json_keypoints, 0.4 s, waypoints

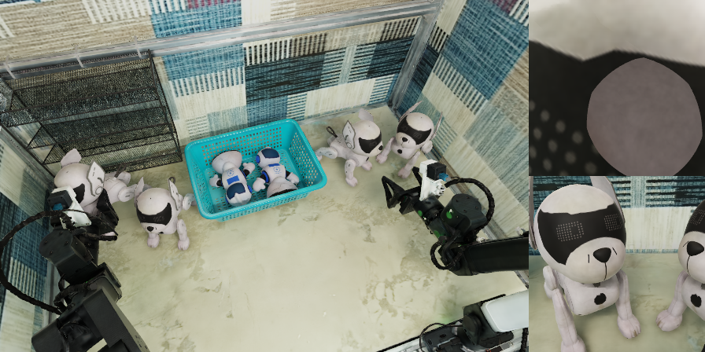R 373 -308 136, 100 4 -9, 3 -100 -6, 92. L 531 443 172, 100 -6 -7, -6 -100 7, 71. Camera 35 182 823, 54 -19 -82, -32 -95 1
{"right": {"points": [253.6, -312.4, 147.4, 371.3, -252.0, 139.6, 374.8, -364.0, 133.3]}, "left": {"points": [411.2, 450.9, 179.8, 528.1, 398.2, 175.1, 533.3, 488.7, 168.9]}}

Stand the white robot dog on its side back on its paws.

{"right": {"points": [253.6, -312.3, 147.3, 371.3, -252.0, 139.6, 374.8, -364.0, 133.3]}, "left": {"points": [404.9, 468.2, 131.6, 522.2, 432.6, 124.9, 526.3, 484.4, 123.9]}}
